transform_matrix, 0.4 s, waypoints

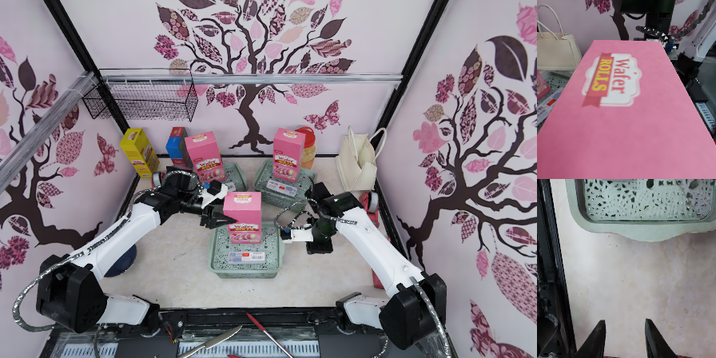R 187 -195 169, 0 20 -98, 100 0 0, 35. L 262 45 264, -1 -94 -34, -100 0 2, 60. Camera -128 -59 891, 64 -1 -77, -1 -100 0
right matrix: 0.000 1.000 0.001 0.187 0.980 0.000 0.201 -0.195 0.201 0.001 -0.980 0.169; gripper: 0.035
left matrix: 0.016 -1.000 -0.009 0.262 -0.341 0.003 -0.940 0.045 0.940 0.018 -0.341 0.264; gripper: 0.060

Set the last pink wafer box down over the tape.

right matrix: 0.000 1.000 0.003 0.187 0.980 0.000 0.201 -0.195 0.201 0.003 -0.980 0.170; gripper: 0.036
left matrix: -0.004 -1.000 -0.011 0.258 -0.332 0.012 -0.943 0.045 0.943 0.000 -0.332 0.257; gripper: 0.020
